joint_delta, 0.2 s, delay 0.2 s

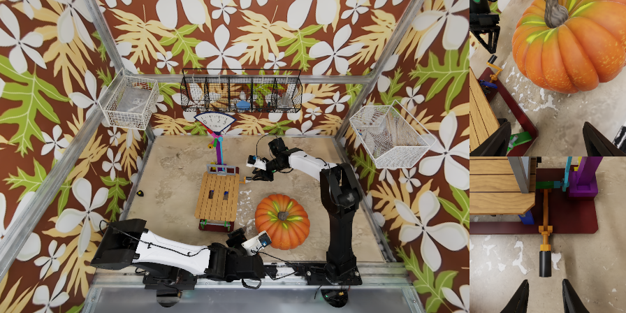R joints 23 121 89 -35 -35 -55, 404 -33 82, 6 65 -76, 100 -10 -1, 34. L joints -93 75 38 -20 -46 -15, 103 11 121, 68 -41 -60, -72 -54 -45, 74. Camera -118 66 881, 63 0 -78, 0 -100 0

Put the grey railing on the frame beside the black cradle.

R500500500500500500501 L553536422693562642501
